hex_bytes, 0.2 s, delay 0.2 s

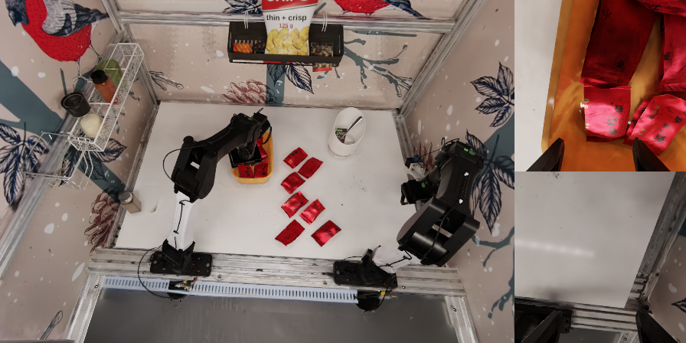R 505 816 371, 0 100 -1, 99 1 12, 61. L -50 901 558, -11 99 5, 95 9 30, 58. Camera 974, 0 86 51, 100 0 0

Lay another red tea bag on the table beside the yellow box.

8008008008008008004B67F680A8B37F98067FF4E6
